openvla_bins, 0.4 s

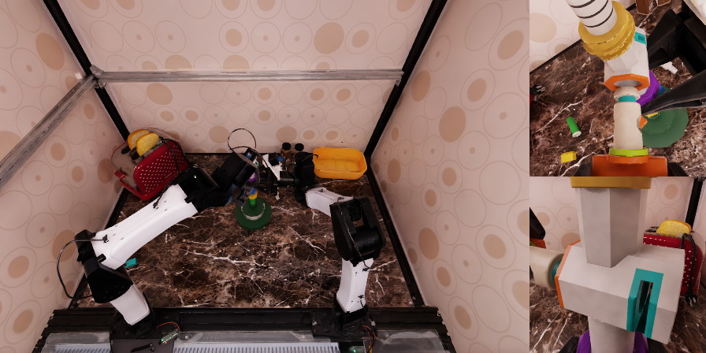R -43 6 835, -100 -3 5, 5 -77 64, 40. L -79 23 743, 12 -10 99, 86 50 -5, 45. Camera 878, 1 -64 -77

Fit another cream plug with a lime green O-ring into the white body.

128 128 128 128 128 128 88 130 128 128 128 128 128 98
